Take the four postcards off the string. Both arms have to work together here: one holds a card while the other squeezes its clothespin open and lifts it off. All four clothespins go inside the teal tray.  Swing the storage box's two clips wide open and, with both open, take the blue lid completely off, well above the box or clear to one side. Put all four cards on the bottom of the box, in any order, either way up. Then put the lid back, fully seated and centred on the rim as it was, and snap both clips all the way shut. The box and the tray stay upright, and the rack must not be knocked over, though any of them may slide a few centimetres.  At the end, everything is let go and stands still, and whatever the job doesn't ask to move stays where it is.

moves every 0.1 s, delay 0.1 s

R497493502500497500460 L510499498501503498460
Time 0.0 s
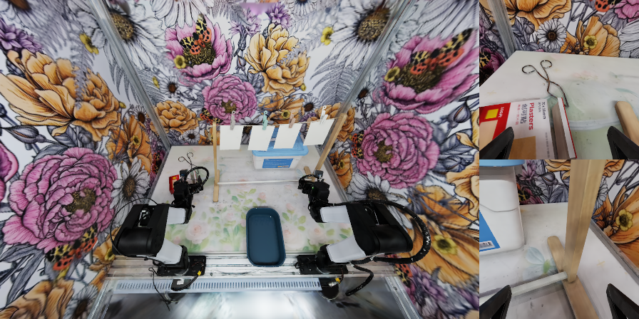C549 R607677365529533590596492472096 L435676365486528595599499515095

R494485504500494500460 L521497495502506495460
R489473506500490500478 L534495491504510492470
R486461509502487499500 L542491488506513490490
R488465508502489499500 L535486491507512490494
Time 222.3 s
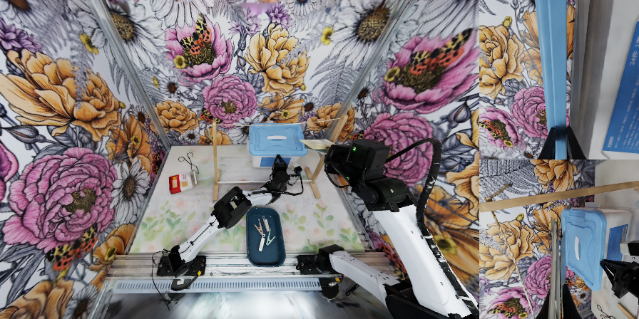C549 R588602350508534594492594466008 L555653388508486599501599514013

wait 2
L500502501496499500490
L500502501493499500490
L500503501490500500490
L498499502489499499490
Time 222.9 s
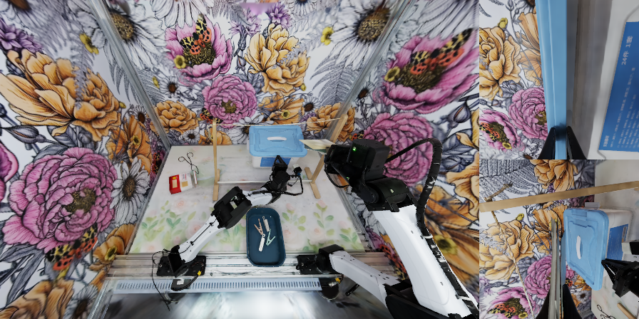C549 R588602350508534594492594466008 L556655388509489599500599511013

L497494501491499500490
L498496500492499500490
L498496500494499500490
L498497500496498500490
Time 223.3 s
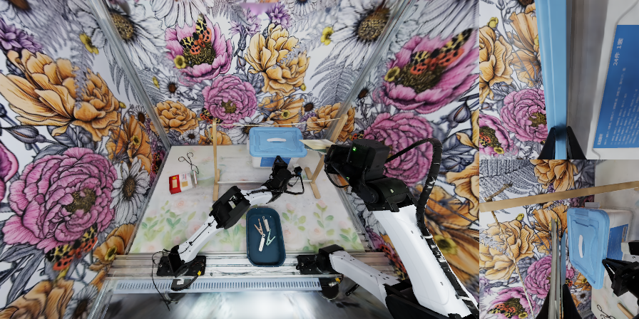C549 R588602350508534594492594466008 L556655388509495599501600505013

L498497501496498500490
L498498501497498500490
L498498501497498500490
L498498500497498500490
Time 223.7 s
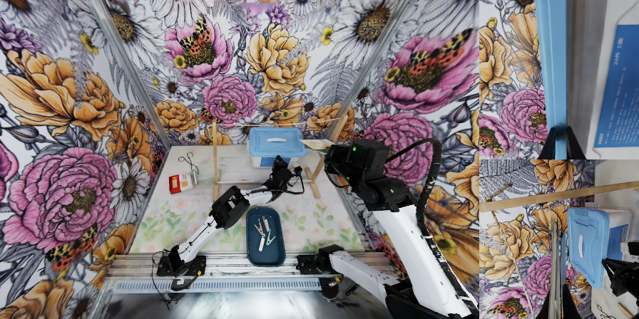C549 R588602350508534594492594466008 L556655388509496600500600504013

L498498500497499500490
L498499500
L498500501
hold
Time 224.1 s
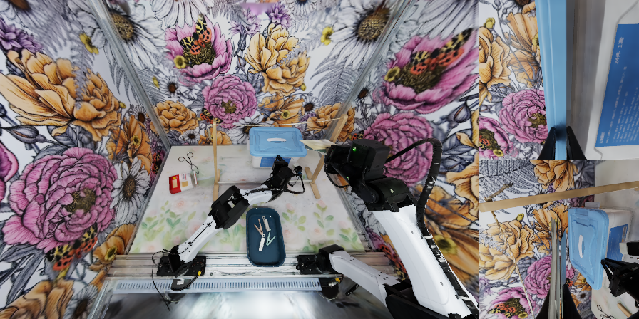C549 R588602350508534594492594466008 L556654388509498600499600502013

L499502500500499498518
L499503500500499498518
L499502500501499499515
L499503501
